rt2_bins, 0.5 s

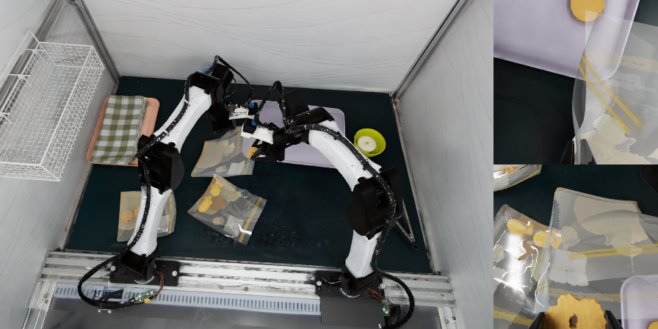R 341 -3 175, -3 68 -73, 100 -4 -7, 40. L 453 82 123, 6 -32 -95, -98 -18 0, 4. Camera -117 14 961, 47 1 -88, 6 -100 2

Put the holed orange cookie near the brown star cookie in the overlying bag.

0 128 149 109 128 128 128 155 128 128 128 128 128 128 255
